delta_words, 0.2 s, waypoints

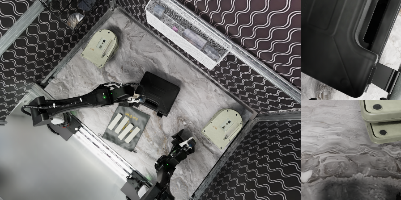R 218 1061 -82, 60 49 63, 67 10 -73, 93. L -94 980 149, 46 87 17, -9 23 -97, 59. Camera 1096, 0 99 13, 100 0 0

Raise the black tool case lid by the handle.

L right 33 up 1 near 37 tipnear 2 cw 13 tipleft 12 close 13
